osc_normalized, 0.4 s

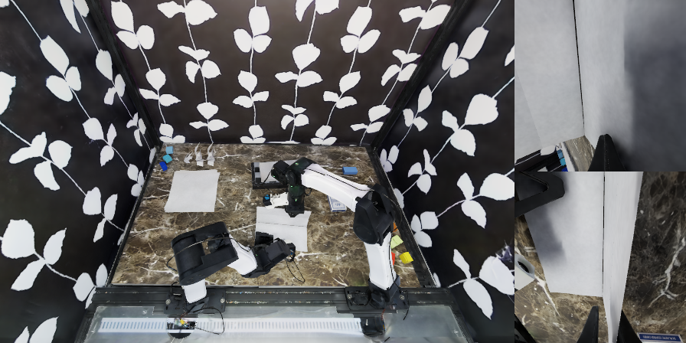R 283 -43 89, -11 -3 -99, 99 -9 -11, 15. L 229 64 12, 81 -10 -58, -57 7 -82, 0. Camera -134 115 885, 62 -2 -79, -2 -100 2

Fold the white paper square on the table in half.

[-0.193, 0.017, 0.029, -0.002, -0.056, 0.000, 0.68, -0.004, -0.002, 0.010, -0.009, 0.008, -0.007, 1.00]
